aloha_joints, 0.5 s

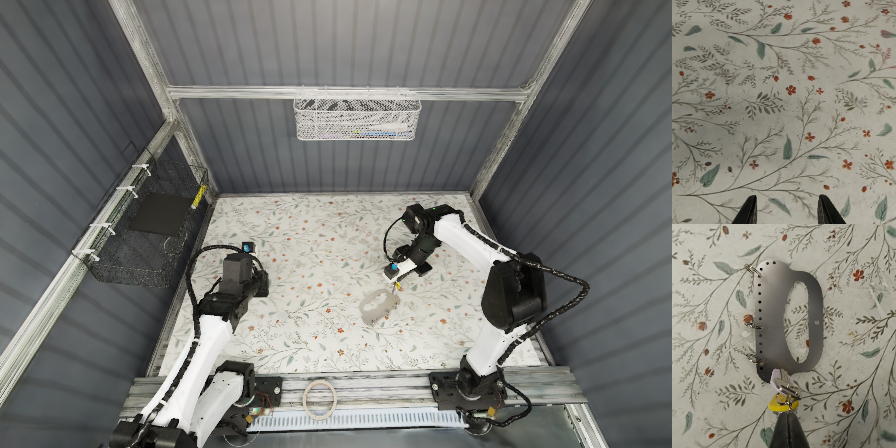R joints 19 104 85 -77 -23 -107, 271 -143 127, -23 34 -91, 82 57 1, 0. L joints -7 51 36 -31 -5 -4, 276 285 145, 70 0 -72, -1 -100 -1, 36. Camera -119 67 876, 63 -2 -78, -3 -100 1
[-0.130, 0.891, 0.636, -0.542, -0.089, -0.078, 0.38, 0.325, 1.819, 1.486, -1.352, -0.396, -1.873, 0.00]

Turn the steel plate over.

[-0.130, 0.891, 0.636, -0.544, -0.089, -0.078, 0.39, 0.326, 1.824, 1.487, -1.371, -0.409, -1.881, 0.00]
